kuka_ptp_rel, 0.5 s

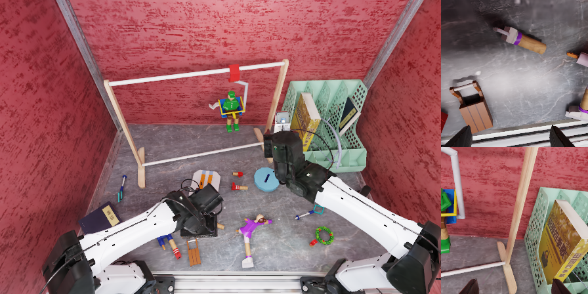R joints 41 81 71 -10 45 4, 390 -126 345, 97 -11 -23, -7 -98 17, 57. L joints -50 72 53 -58 2 -52, 151 112 121, 11 -20 -97, 1 -98 21, 66. Camera -119 73 890, 63 -1 -77, 0 -100 2

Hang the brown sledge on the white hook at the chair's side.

R: GRIP(57.4)
L: PTP_REL {A1 -9.64, A2 0.33, A3 -10.41, A4 3.39, A5 -1.42, A6 -15.42}
L: GRIP(66.6)
